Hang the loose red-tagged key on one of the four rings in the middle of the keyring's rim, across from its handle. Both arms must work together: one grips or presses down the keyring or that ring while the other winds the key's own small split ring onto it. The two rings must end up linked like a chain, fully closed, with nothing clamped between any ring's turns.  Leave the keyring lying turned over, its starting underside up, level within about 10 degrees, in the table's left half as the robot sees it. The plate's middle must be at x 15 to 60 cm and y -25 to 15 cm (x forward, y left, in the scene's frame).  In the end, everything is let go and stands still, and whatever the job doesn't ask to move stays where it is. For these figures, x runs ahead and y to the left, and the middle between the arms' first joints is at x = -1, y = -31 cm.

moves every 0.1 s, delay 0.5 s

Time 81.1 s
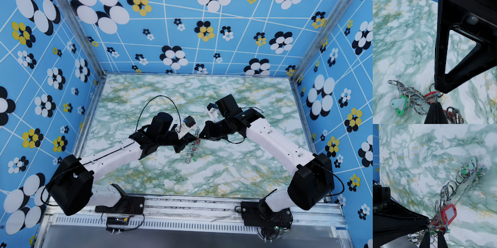C560 R514687340436576512577561519007 L510691340582552524536486408001

R503510509512513501500 L499501500490492498500
R504511509512513501500 L499501500490492498500
R504511509512513501500 L499500500490492498500
R505510510512514501500 L500500499490492498500
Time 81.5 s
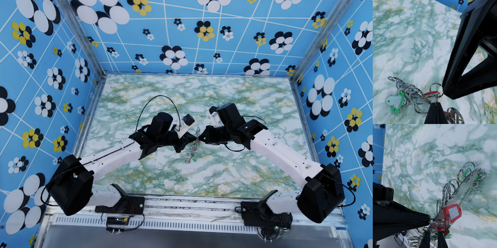C560 R514689339436573526577561518007 L510691340582552524541476412001

R505509510509511500500 L500500499493495498500
R505509510506509499500 L500499498495497499500
R506509509504507499500 L500499499498498499500
R506511506502505498500
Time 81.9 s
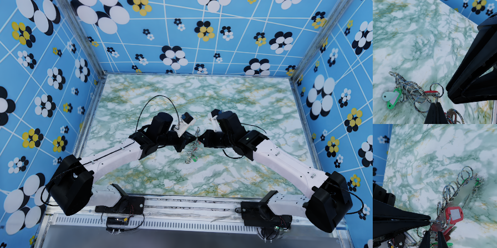C560 R513689338437567539577561519007 L509691341581553526547468418001

R506513504501504498500 L500498499
R506513503501503497500
R505511502500503497500
R503506502
